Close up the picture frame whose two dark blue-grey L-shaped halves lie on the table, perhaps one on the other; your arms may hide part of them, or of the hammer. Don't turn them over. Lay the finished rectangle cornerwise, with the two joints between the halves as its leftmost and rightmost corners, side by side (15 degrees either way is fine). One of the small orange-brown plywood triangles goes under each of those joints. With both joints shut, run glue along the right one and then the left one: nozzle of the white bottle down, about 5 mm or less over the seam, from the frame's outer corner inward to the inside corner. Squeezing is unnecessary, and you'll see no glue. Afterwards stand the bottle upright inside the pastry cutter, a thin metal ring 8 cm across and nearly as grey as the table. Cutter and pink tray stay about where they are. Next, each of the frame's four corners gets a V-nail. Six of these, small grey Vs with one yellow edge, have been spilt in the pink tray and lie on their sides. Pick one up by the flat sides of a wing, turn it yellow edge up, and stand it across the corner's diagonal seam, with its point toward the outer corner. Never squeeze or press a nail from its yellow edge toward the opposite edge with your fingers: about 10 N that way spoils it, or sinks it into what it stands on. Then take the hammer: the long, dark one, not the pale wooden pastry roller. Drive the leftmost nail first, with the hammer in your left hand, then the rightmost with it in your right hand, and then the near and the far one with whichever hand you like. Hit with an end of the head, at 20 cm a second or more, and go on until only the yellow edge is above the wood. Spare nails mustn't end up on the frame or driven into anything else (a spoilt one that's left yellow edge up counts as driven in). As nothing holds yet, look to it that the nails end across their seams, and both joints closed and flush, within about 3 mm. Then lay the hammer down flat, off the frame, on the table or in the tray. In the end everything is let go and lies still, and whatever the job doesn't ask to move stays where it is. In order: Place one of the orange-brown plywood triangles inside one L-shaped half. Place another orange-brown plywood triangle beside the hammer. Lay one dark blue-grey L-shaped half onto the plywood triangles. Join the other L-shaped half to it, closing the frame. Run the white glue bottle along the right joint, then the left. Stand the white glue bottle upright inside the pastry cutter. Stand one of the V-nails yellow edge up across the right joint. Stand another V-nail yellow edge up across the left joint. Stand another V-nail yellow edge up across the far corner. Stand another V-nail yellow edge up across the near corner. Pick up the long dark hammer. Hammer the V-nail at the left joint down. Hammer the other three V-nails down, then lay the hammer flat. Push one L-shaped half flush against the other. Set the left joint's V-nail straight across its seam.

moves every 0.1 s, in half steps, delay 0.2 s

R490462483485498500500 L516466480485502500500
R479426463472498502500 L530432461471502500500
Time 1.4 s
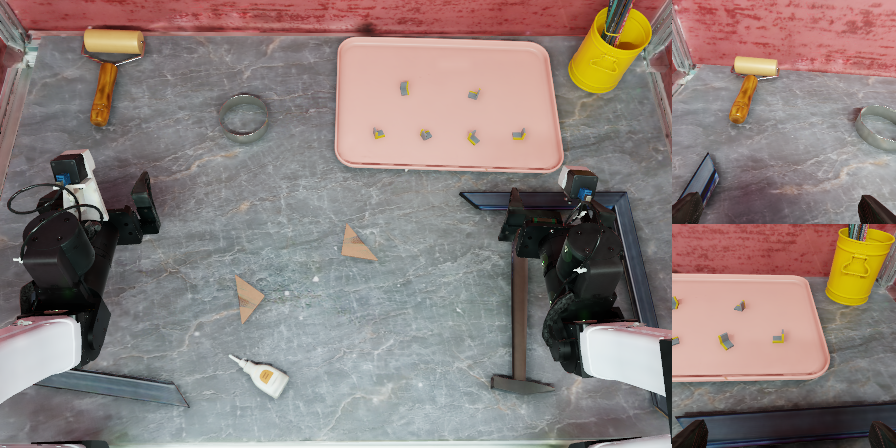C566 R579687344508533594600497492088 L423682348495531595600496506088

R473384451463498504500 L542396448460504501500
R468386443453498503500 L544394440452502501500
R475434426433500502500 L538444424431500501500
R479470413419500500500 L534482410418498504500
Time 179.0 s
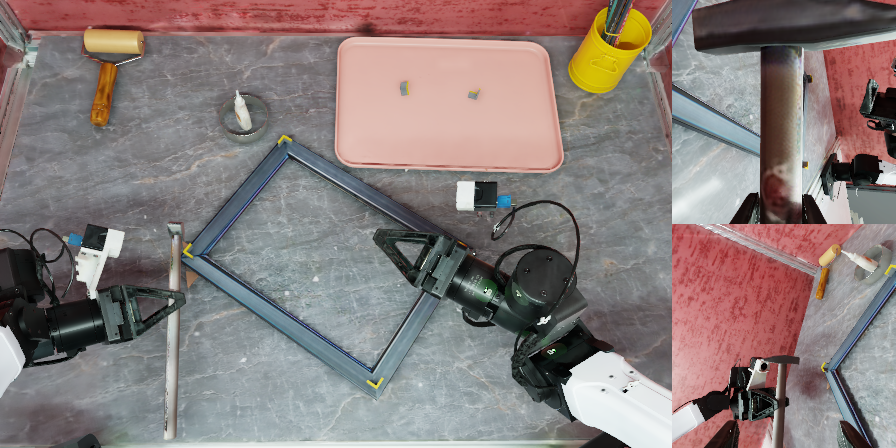C566 R516660316416509553527592527052 L453682303586537536545412483022

R500506500
R500506500
R500506500
R500506500
R500504500
R500504500
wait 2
L495558509462500489490
L491618518422498476490
L492606512429498478490
L499564498460498488490
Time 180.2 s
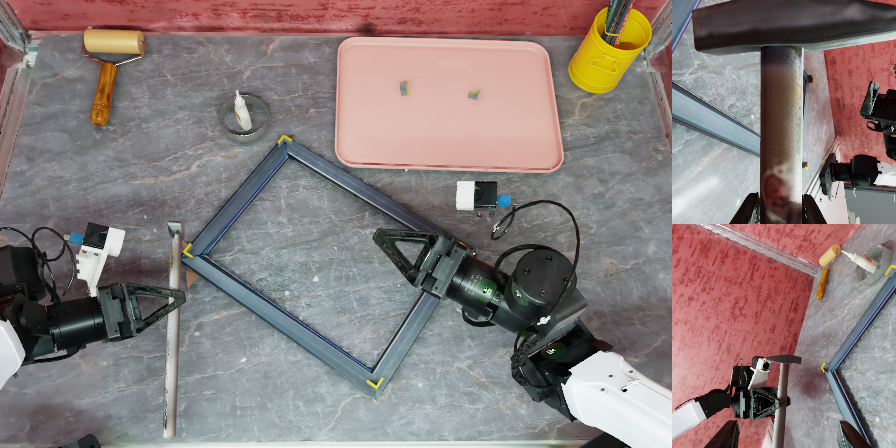C566 R516660316416509553527592527052 L452685304587537532542410490022

L505454476525500515490
L508398465563498533490
L507404467559498527490
L507448477531498515490
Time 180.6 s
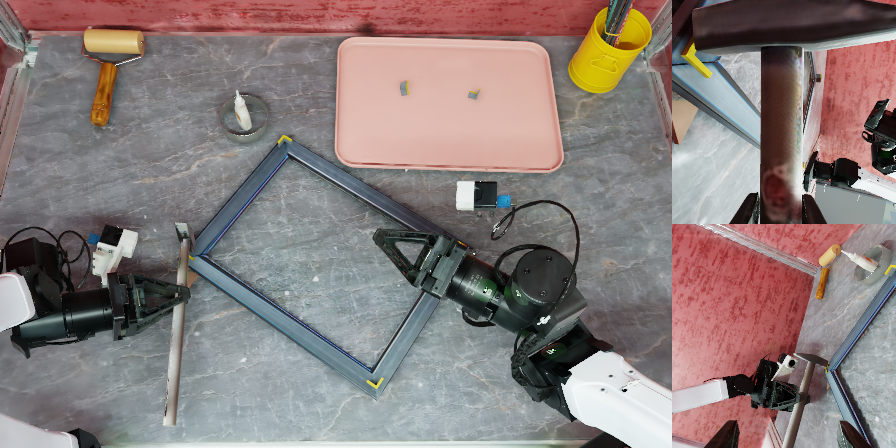C566 R516660316416510553527592527052 L452691306589535528537407500022

L502510484494498500490
L502530484482498499490
L502520486487498501490
L501516488491498502490
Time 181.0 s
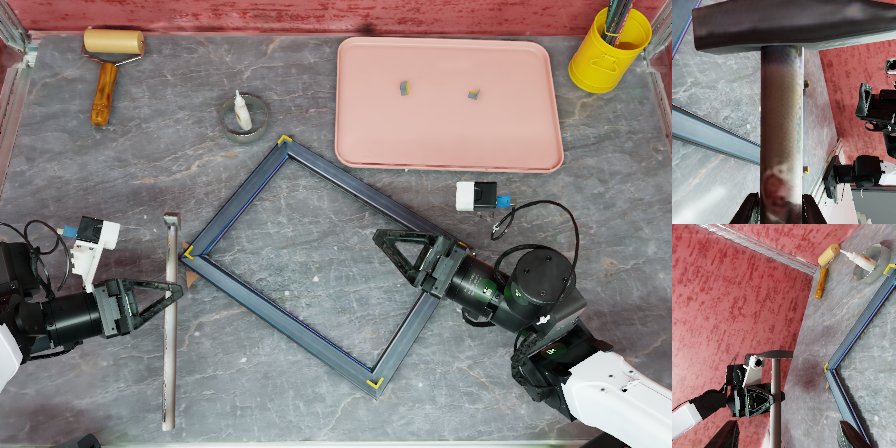C566 R516661316416510553527592526052 L452680305586535537545413478022

L501514490493498502490
L500510492
L501504496
L500498500
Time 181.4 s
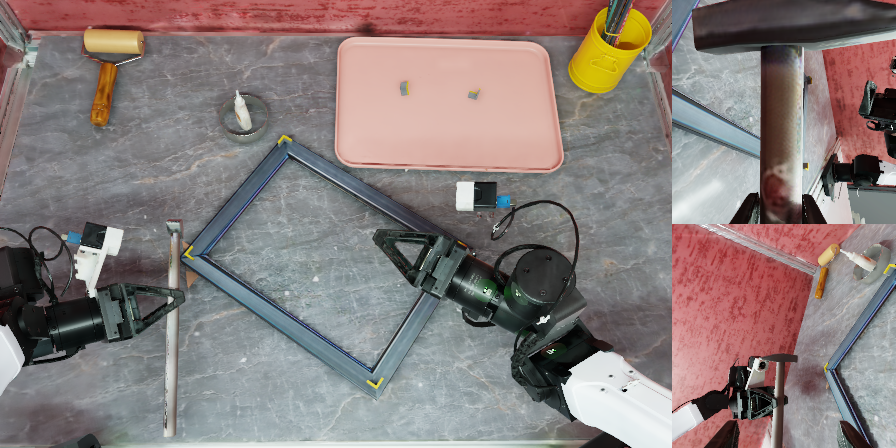C566 R516661316416510553527592526052 L452682303586536536545412482022

hold
hold
hold
L533464509504506493490
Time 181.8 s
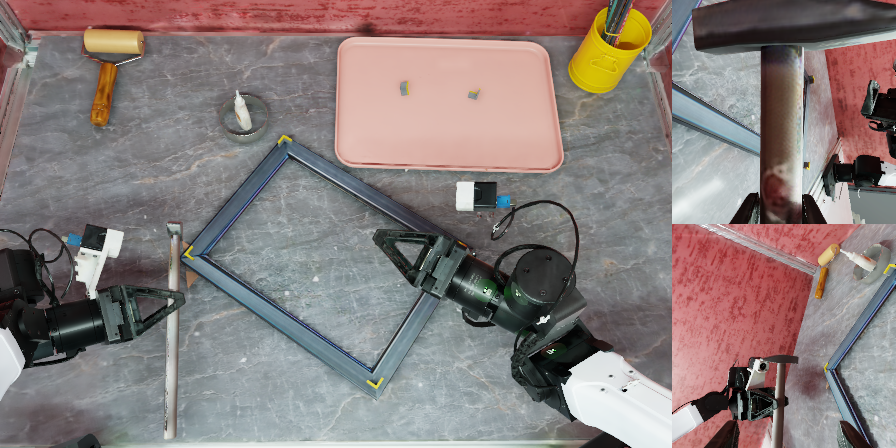C566 R516661316416510553527592526052 L452682303585537536545413483022

L565428519506512487490
L592398528511518482490
L595386538510516478490
L595398548509512477490
L598406557511510476490
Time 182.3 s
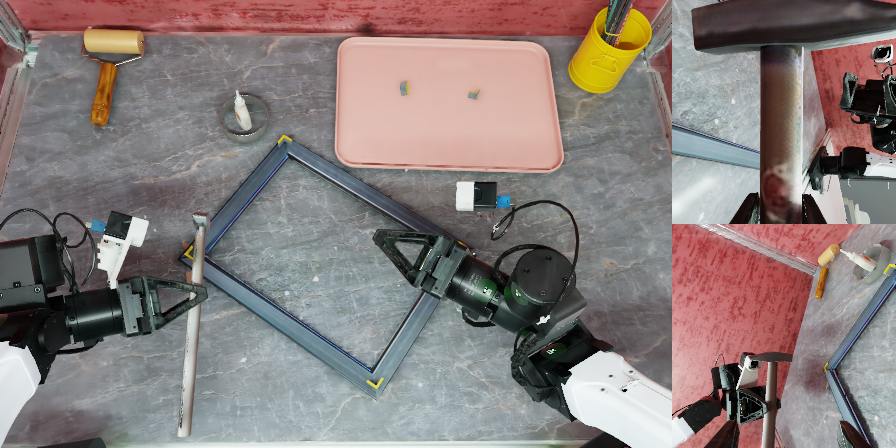C566 R516661316416510553527592526052 L463674303590533529540411477022

R485502510 L605432568516504482490
R467502520 L612456576517498484490
R460502524500500500494 L607476578520492487490
R462496524503502503494 L598482580527488487490
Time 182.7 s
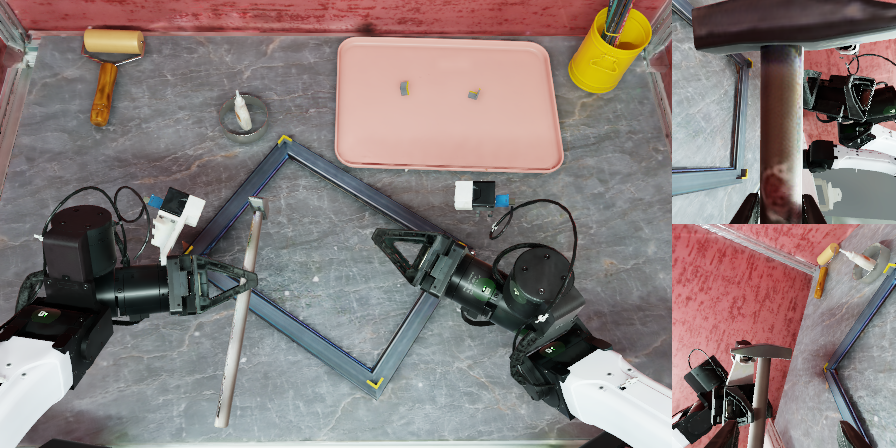C566 R515661316416511553528593526052 L480667304595526516529407478022

R473490521505504504500 L576474576530484488490
R478488519505504504500 L561462571533484487490
R488488513505504504500 L538448563535486487490
R495488509505504504500 L522444554533486487490
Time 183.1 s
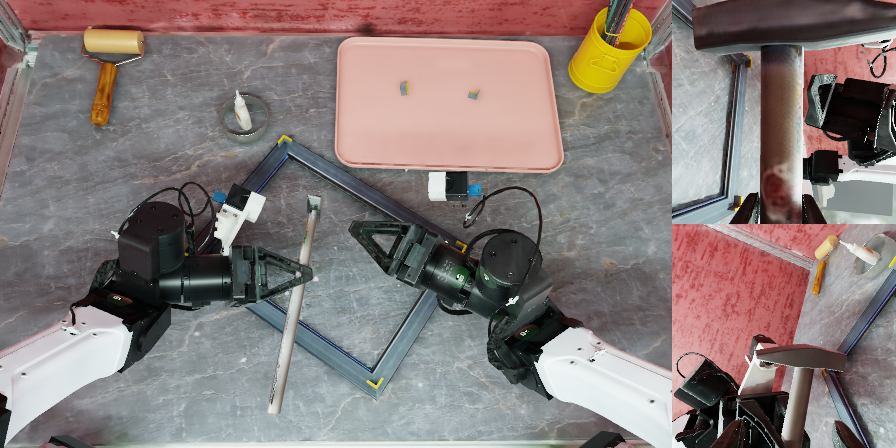C566 R508663320415513551529593525046 L495674308596526512528406481022

R499492504503504503500 L512448545530488488490
R499492502 L510454538527490491490
R499492502 L509458534525492493490
R499492502 L509462534523492492490
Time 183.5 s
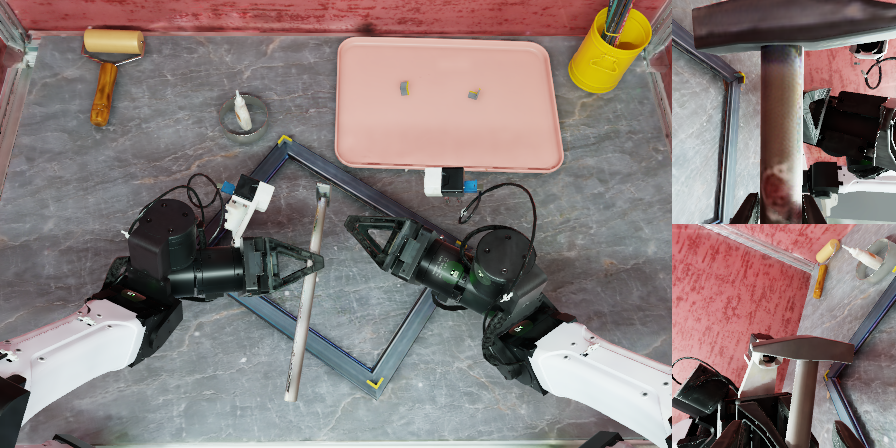C566 R507663321416512552529592525046 L497672312596523516526406477022

R500494500 L508464529521492493490
R500496500 L505472520518494495490
L503478511514496496490
L502484507509500496490
